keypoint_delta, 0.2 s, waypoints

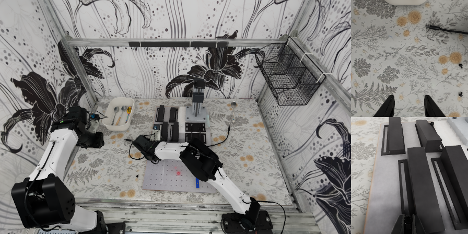R -106 835 558, 15 52 84, 98 1 -17, 9. L -371 693 437, 2 94 34, 100 0 -5, 38. Camera 869, -1 76 65, 100 2 0

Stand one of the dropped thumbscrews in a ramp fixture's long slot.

R499500500489501503516501498 L500500500505500499496500500
